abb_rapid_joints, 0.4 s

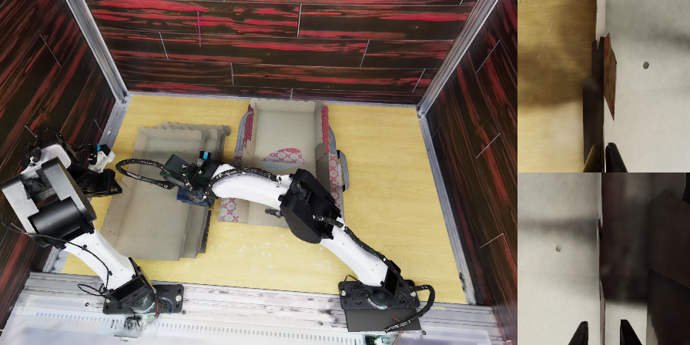R joints 63 138 119 -45 12 69, 282 192 60, 37 28 -89, -8 -94 -33, 25. L joints 33 102 68 -55 22 34, 298 423 68, 21 -32 -92, -5 -95 31, 2. Camera -173 2 889, 54 0 -84, -2 -100 -1
T_ROB_R: MoveAbsJ [63.0,138.5,119.1,-45.2,11.8,68.7], vmax, fine, tool0;
T_ROB_R: g_MoveTo 25.5;
T_ROB_L: MoveAbsJ [32.7,102.2,68.2,-55.3,22.1,33.9], vmax, fine, tool0;
T_ROB_L: g_MoveTo 1.8;

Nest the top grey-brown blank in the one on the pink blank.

T_ROB_R: MoveAbsJ [63.0,138.3,119.2,-44.8,11.8,68.5], vmax, fine, tool0;
T_ROB_R: g_MoveTo 27.0;
T_ROB_L: g_MoveTo 0.0;
